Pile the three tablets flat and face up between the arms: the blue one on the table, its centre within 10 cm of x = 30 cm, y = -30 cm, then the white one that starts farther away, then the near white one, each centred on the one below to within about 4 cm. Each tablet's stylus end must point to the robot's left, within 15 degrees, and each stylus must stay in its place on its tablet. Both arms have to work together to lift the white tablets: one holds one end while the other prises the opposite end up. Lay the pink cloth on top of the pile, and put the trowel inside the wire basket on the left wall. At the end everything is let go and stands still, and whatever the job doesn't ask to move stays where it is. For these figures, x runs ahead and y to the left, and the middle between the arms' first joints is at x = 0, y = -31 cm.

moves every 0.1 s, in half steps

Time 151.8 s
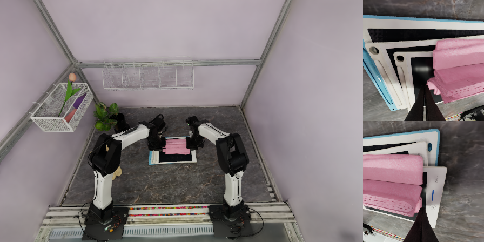C551 R515709363479598500598521506000 L466712363524597499597477507000

R498518501500502494500 L502506506
R498518501500502494500 L502506506
R500516500 L501506504
R503510501 L501504502
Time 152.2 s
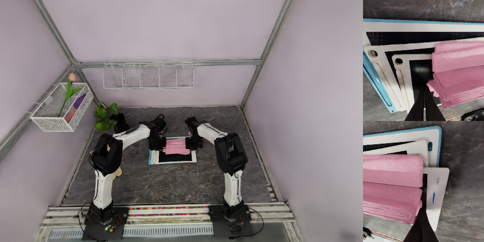C551 R514711363481598500598519505000 L467713364522598499597478507000

R502504499
hold
hold
R501502497
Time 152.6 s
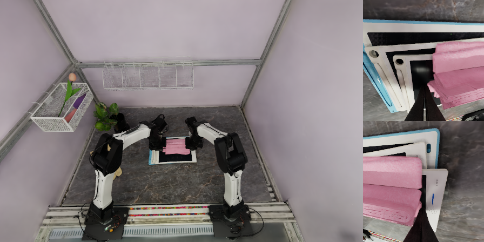C551 R515711364481598500598519505000 L467713364521598499597479507000

R501502497
R501502497
R501502497
R501502497
hold
R499502496 L504500501
R495500498 L507500502
R493500498 L511498500
R491498499 L510498498
R494496494 L507496491
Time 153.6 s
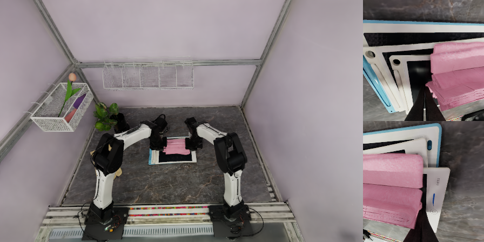C551 R514712363482598500598518505000 L468713364521598499598479507000

R495494487 L505496485
R497494474 L505496473
R498494460 L505496460
R498494448 L506496445
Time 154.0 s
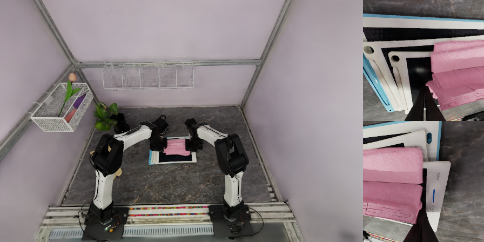C551 R515712360482598501598518505000 L468713362520598500598480507000

R498496448 L504496441
R496494461 L504496454
R498494467 L504496464
R497494469 L501496468
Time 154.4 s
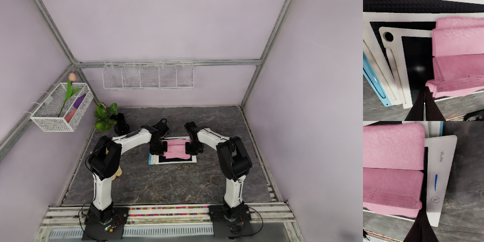C551 R515712355483598501598517505000 L469713356520598500598480507000

R498494467 L500496466
R498494471 L499496468
R499494475 L500496470
R499494475 L500496470
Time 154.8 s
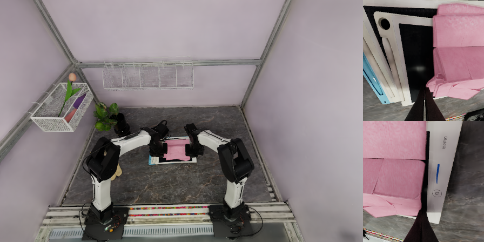C551 R515712352482598501598518505000 L469713353520598500598480507000

R501494474 L498496471
R501496474 L496496472
R503496478 L495496474
R502496482 L494496477
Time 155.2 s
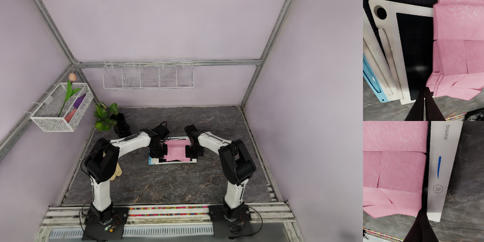C551 R515712351482598502598518505000 L469713351520598500598480507000

R503496484 L493496481
R503496484 L494496483
R503496484 L494496483
R503496484 L494496483
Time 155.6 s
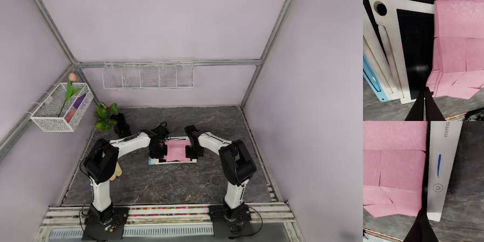C551 R515712350482598502598518505000 L469713351520598500598480507000

R502496487 L495496485
R501496491 L499496492
R502496493 L501496496
R501496496 L499496498
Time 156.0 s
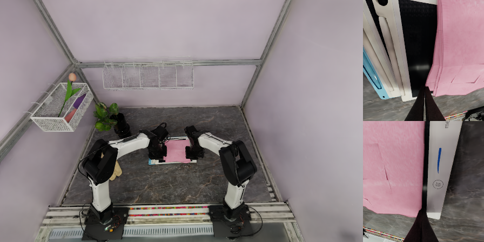C551 R515712349482598500598518505000 L468713349521598499598480507000

R499496498 L500496500
R498496501
R499496503 L501496502
R498496505 L501496504
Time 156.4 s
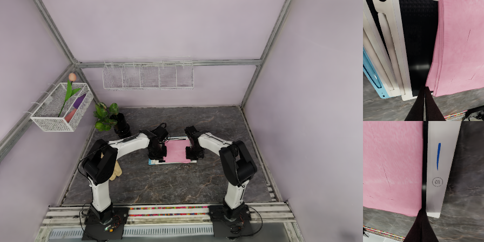C551 R515712348483599499598517504000 L468713348521598499598479507000

R498496505 L501496504
R498496507 L501496504
R498496507 L501496504
R498496507 L501496504
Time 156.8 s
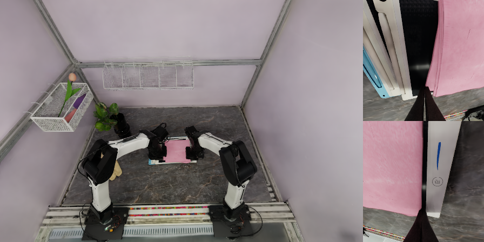C551 R515712348483598499598517504000 L468713348521598499598479507000

R498496507 L501498504
R498496507 L501498504
R498496507
R505496507 L492498503
R511494507 L486498503
R519490506 L477494502
R525488504 L471494498
R528476501 L468480499
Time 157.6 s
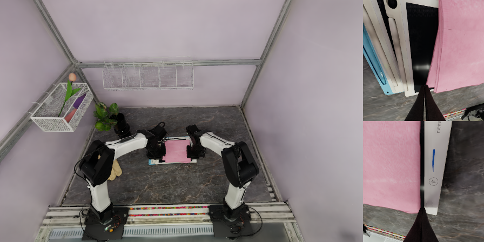C551 R517709349481598501598519504000 L467710349522598500597478507000

R526466497 L469468496
R530440495 L466442495
R532414501 L464418496
R533404503500496500514 L464408500498504501514
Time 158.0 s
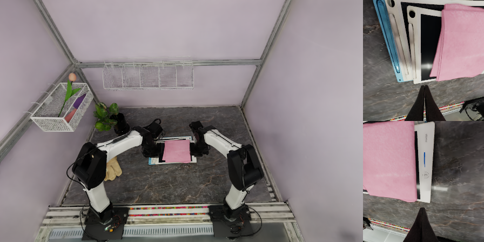C551 R521700350481598502598519504001 L462701348522598501597478507001

R535410496497496499514 L466410500498504501514
R534426488492496496531 L465426491494504502531
R535438485490496497521 L464438488493504505521
R534440488492496496531 L464442490493504505530
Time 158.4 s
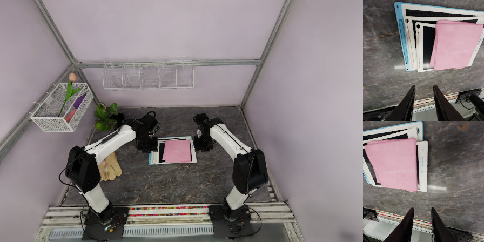C551 R525688350481598502598519504039 L458689349522598501597478507038

R532440488493496498520 L465440491494504502520
R522456490495496498510 L475458494496504501511
R514476491495496498500 L483478493
R509492488495496498500 L491494493
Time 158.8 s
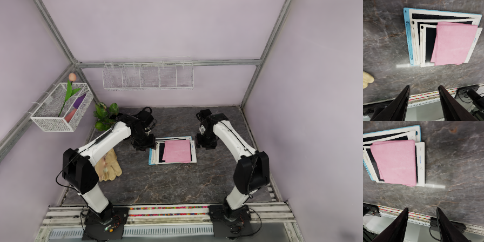C551 R528681350481598501598519504053 L455682348522598500597478507053

R506498494 L495500498
R504496501
R503496503 L499498504
R503496503 L499498504
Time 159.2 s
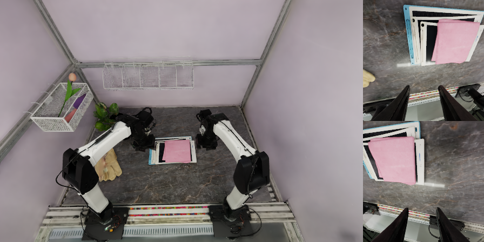C551 R528681349482598500598518505053 L454682347521598499598479506053

R501498504 L499500504
L499502504
L499504503
L501504502
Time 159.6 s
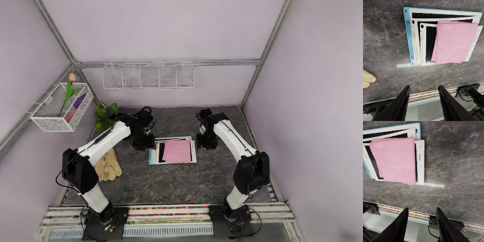C551 R528680349482598500598518505053 L454681348522598499597479506053

L501504502
R501504502 L501504502
L501504502
L500506500
L500506500
L500506500
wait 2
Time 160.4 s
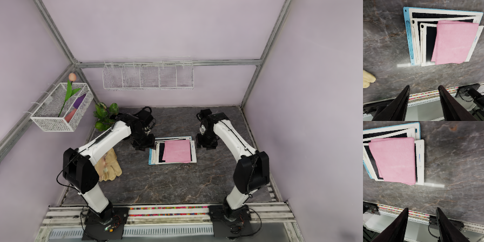C551 R528681349482598500598518505053 L454682348521598499598479506053

hold
hold
hold
hold
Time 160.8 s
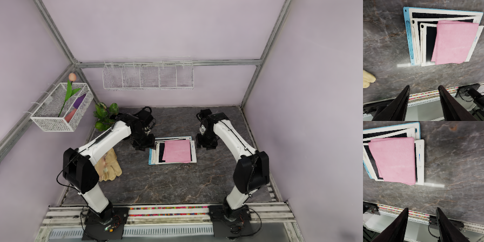C551 R528681349482598499598518505053 L454682348521598499598479506053

hold
hold
hold
hold
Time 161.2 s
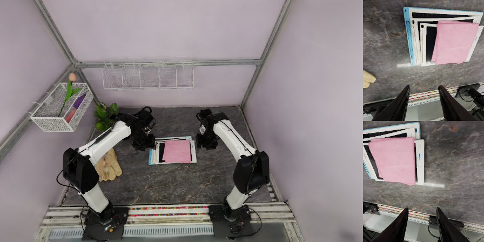C551 R528681349482598499598518505053 L454682348521598499598479506053

hold
hold
hold
hold
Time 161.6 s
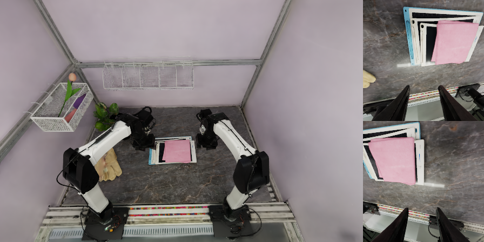C551 R528681349482598499598518505053 L454682348521598499598479506053

done
